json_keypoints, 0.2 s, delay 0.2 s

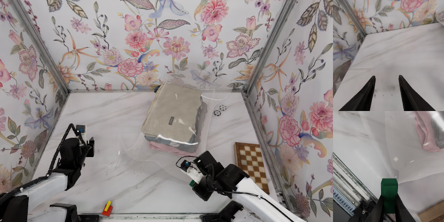R 125 -191 85, 21 23 -95, 77 -64 2, 21. L 330 308 114, 89 13 -43, 6 -98 -17, 51. Camera -133 -67 876, 64 0 -77, 0 -100 -1
{"right": {"points": [99.8, -219.3, 198.9, 109.6, -178.4, 84.6, 141.1, -204.3, 85.3]}, "left": {"points": [222.9, 292.3, 166.4, 332.1, 273.3, 108.3, 327.8, 342.8, 120.6]}}

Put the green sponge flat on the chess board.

{"right": {"points": [112.2, -259.1, 208.1, 125.6, -223.5, 92.7, 149.5, -253.2, 92.6]}, "left": {"points": [217.2, 280.1, 174.5, 310.0, 252.0, 95.5, 313.1, 321.3, 105.6]}}
